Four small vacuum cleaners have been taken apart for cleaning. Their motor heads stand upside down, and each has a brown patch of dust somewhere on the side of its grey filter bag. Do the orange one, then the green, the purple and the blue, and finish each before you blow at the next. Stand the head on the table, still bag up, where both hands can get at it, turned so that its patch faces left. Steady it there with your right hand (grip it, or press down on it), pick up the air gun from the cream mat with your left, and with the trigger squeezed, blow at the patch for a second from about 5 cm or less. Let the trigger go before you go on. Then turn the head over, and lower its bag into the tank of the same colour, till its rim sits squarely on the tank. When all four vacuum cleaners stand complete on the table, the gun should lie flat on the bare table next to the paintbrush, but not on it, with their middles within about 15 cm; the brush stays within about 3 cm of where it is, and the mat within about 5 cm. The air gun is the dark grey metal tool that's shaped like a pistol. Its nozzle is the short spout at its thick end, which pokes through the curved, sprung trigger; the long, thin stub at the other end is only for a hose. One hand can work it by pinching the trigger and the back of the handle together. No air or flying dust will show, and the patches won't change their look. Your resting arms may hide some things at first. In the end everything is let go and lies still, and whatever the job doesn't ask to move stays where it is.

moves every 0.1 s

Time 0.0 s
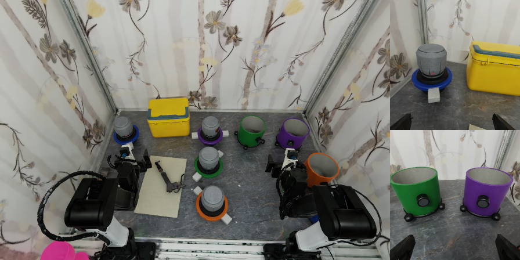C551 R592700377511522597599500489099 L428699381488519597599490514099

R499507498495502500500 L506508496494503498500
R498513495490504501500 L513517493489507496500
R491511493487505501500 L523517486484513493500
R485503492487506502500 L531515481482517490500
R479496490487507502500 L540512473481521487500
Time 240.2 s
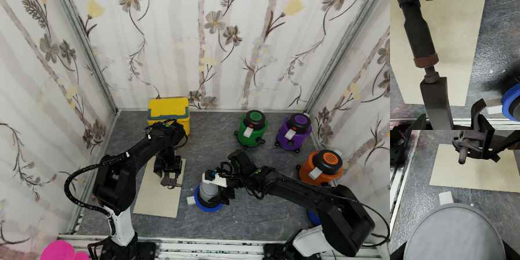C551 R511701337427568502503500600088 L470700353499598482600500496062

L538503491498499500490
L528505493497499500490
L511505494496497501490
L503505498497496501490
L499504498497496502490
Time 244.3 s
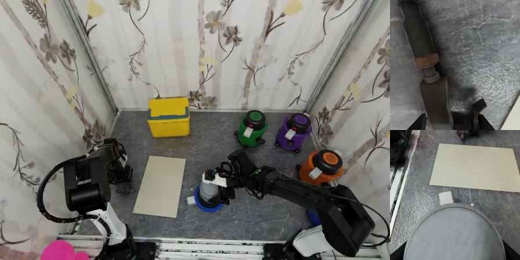C551 R511701337427568502503500600088 L414725357503600498600497507063

L499505505503502501490
L499503505503502501490
L499501505
L499500505
L499500505
L499500505
L499500505
L499500505
L499500505
L499500505
L499500504
L499500505
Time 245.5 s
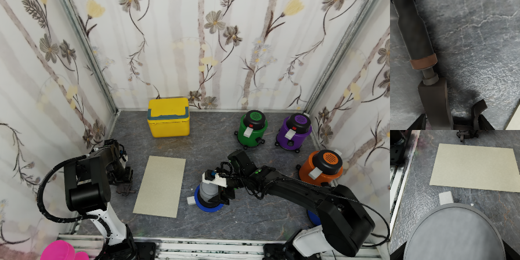C551 R511701337427568502503500600088 L414726356502600498600498506063

R500500500500500500514 L499500505502500501538
R500500500500500500512 L499500505502500501538
R500500500500500500510 L499500503501500500526
L498499499
L500499494497498500500
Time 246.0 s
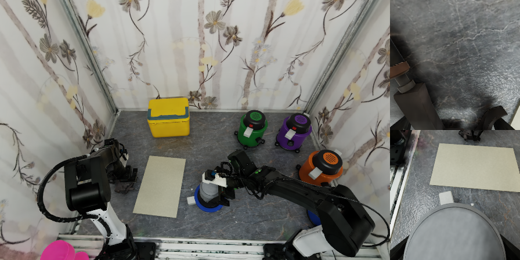C551 R511701337427568502503501600098 L414727359503600503600497504099

L500498494497498500500
R506494496498499498500 L502489488495498500500
R512488491496499496500 L503479482492498499500
R515463491494500499500 L510459483493502499500
R517443491493501502500 L518441487496507499500
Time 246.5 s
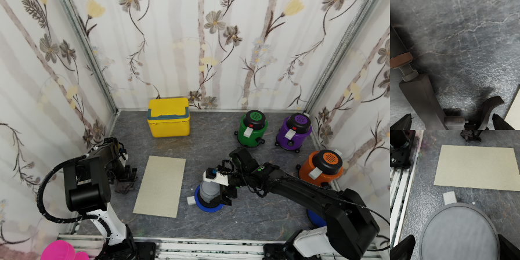C551 R513694336428569501504503600098 L414722358502600499600498504099

R529436498483514512500 L540437486497516499500
R540441501472526520500 L560443481497524499500
R551463500459535524500 L574456472494530498500
R551477498452537526500 L575463468492531498500
R549487496449537529500 L571464469493531498500
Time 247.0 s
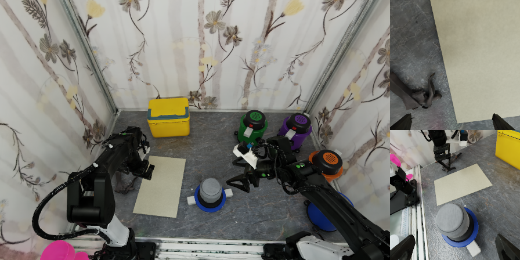C551 R531671342415550518538536585098 L439704356501600498595499469099

R547487498449537531500 L570463472495531499500
R547484500451538533500 L569463471496532499500
R547481503453538535500 L568462470496532499500
R547482504455538536500 L566464469496532499500
R547485505456538537500 L565467469495532500500
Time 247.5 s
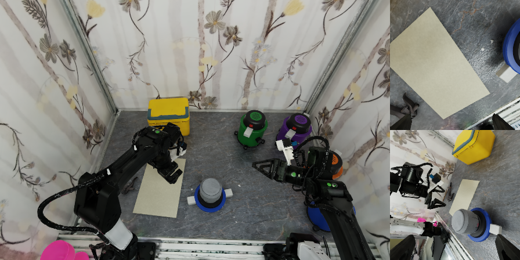C551 R553663344417531546546586524098 L470691350501600501571500430099

R544487506461535534500 L564472469495532501500
R541490506466532531500 L563474468495532501500
R530495505476523524500 L561474469496532501500
R521497503483516518500 L560475469497532501500
R510500502490508511500 L558484474498528501500
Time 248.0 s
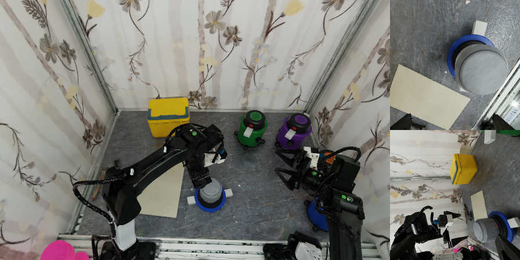C551 R567657346430525567518597482098 L502681343504600503535501406099

R505502502494503507500 L555494478499525500500
R502503501497501504500 L529506483497516503500
R502503501 L506512486495509505500
R502503501 L493508489495504505500
R501503501 L491504492496502503500
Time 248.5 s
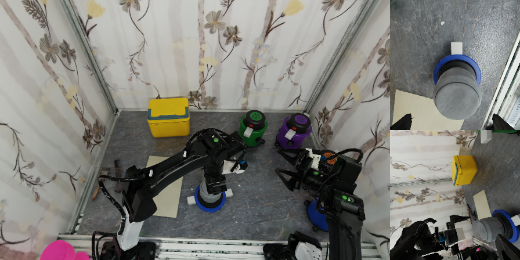C551 R568657346430525567514597478098 L514683339503600502518501402099

R501503501 L492502493497501503500
R500503501 L492501493497501502500
R501503501 L493500494497501502500
R501502501 L493500493497501502500
R500501501 L494498495
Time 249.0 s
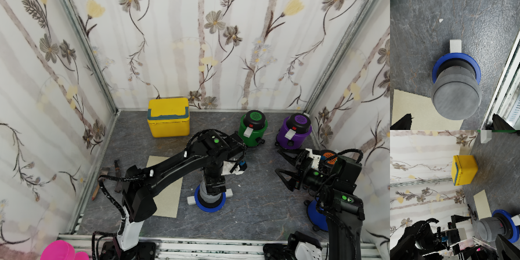C551 R568657346430524567513597479098 L513684339502600501517501401099

L495498495
L496497496
L498497497
L499497498
L500497499
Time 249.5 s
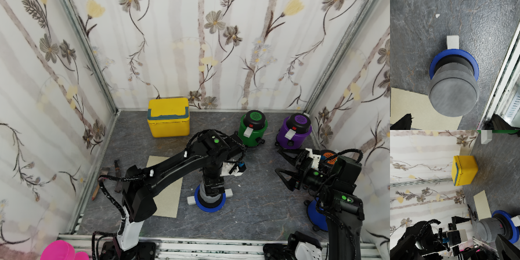C551 R568657347430524568513597479098 L512684338500600499517499401099

L500498500
L501497500
L501498500
L500498501
L500498501
L500498501
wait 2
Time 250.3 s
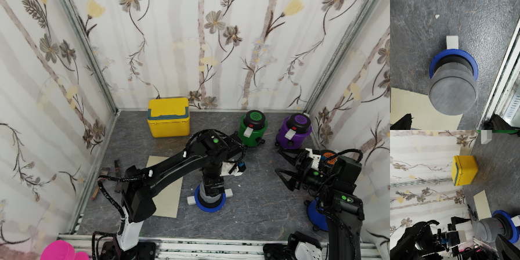C551 R568657347430524568513597479098 L512683337501600499517499401099

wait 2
L506509504501500497500
L512517508503500495500
L509530506502500497500
L506539504501500498500
L504537502501500499500
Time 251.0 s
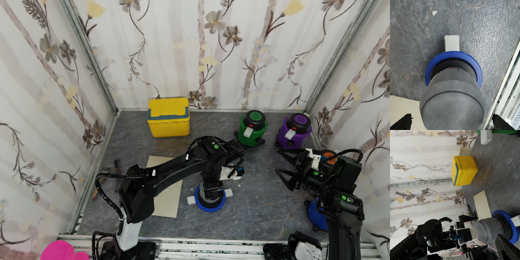C551 R568658347431524568513597479098 L512693337500600498517498401099

L504530503501500499500
L506518504
L505513503502500498500
L503508502
L503503502
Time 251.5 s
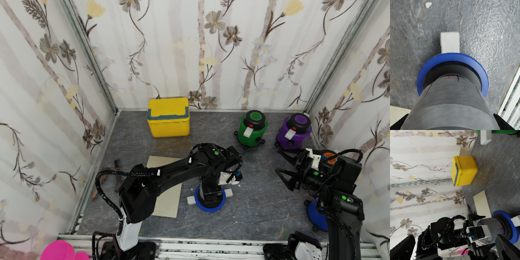C551 R568658347431524568513597479098 L512701337500600498516498401099

L503501502
L502500502
hold
hold
hold
R495501499493498504500 L500500501500500500471
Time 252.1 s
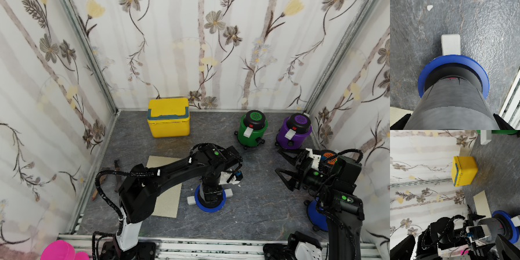C551 R568658347431524568513597479098 L512701338501600499516499401093

R489502499486497508500 L500500501500500500471
R485500500485495509500 L500500500500500500484
R485494501488495507500 L500500500500500500483
R491492500494497504500 L500500500500500500483
R495492500497499502500
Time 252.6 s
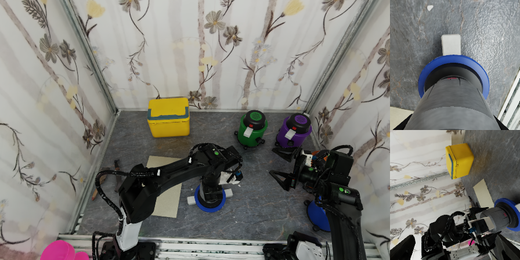C551 R564660347425528560507593465098 L513701338501600499516499401088

R498493499 L497490499500500501490
R498493499 L495480498
R499492499 L508457507505506492490
R499492499 L524436517511513481490
R499493499 L533435527515520472490
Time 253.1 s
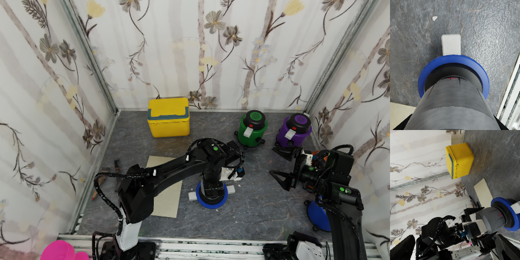C551 R564658347425528560506593464098 L515692340507600502510502401088

R499496499 L536441531516526466490
L535454532516529466490
L538464532516532466490
L541470530517533466490
L544468528519534464490
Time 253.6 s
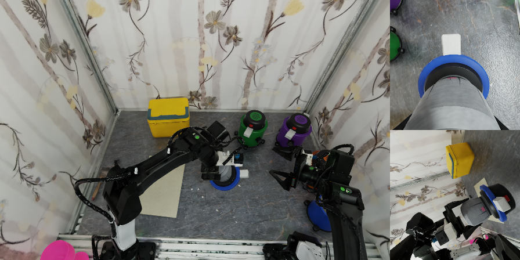C551 R564658347425528559506593464098 L522682352541591508485516403088

L545462527521534461490
L546454527523534458490
L544448526525533457490
L543446525526532457490
L539448521526529459490
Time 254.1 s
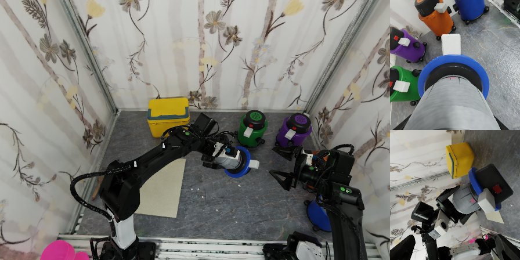C551 R564658347425528559506593464098 L530676363573568506467542415088

L535452518525527461490
L530461513522523464490
L526468510521521467490
L522472506520518470490
L520473505520516472490
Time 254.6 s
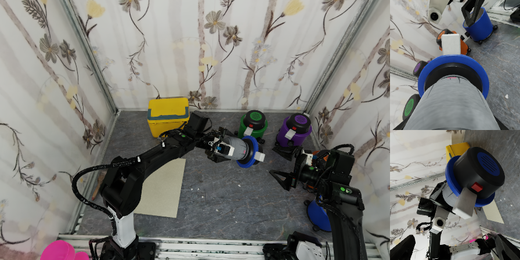C551 R564658347425528559506593464098 L535672369590544502470564430088

L518473503520515473490
L516473503519514474490
L513475503518513475490
L511477502517512476490
L509478501517512477490
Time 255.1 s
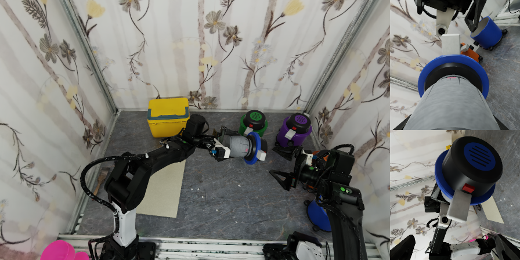C551 R564658347425528559506593464098 L539671371597523498480580443088

L508479500517511478490
L507479499517511478490
L505480498517510479490
L504482498517509480490
L503484498517508481490
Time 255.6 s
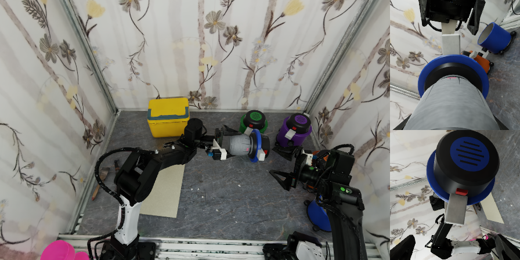C551 R564658347425528559506593464098 L541671373599507492490588453088

L502486498516507482490
L501488498515507484490
L501487499513505486490
L500485500512504487490
L501483501511503488490
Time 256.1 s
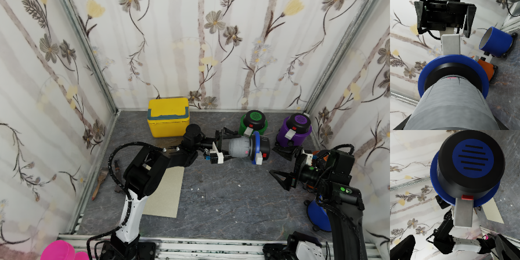C551 R564658347425528559506593464098 L542673372599496484498592461088

L501483503510502489490
L501483503509501491490
L500484502508500493490
L500485502507500494490
L500486503506499494490
